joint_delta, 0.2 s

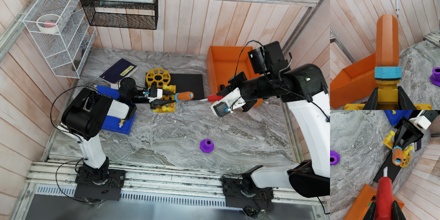R joints 32 75 105 -86 -15 -101, 206 -131 356, 32 51 -80, 59 55 59, 22. L joints -20 102 39 70 68 20, 295 27 203, 2 -100 3, -90 -3 -44, 22. Camera -186 33 894, 52 3 -85, 7 -100 1

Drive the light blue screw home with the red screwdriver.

R511501514548486404493 L500500500500500500495
